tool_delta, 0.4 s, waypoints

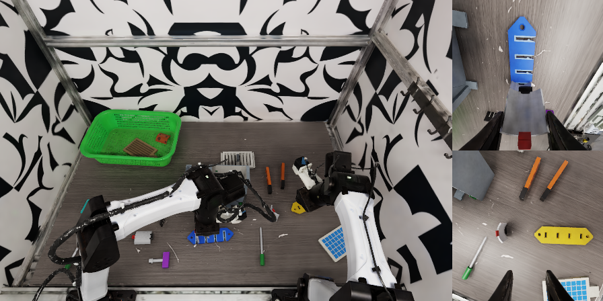R 248 709 371, -18 91 38, 90 0 43, 32. L -55 762 298, -8 100 2, 13 3 -99, 44. Camera 884, 1 79 62, 100 -1 0

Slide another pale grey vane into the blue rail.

R500500500500500500499 L513521538500494503456
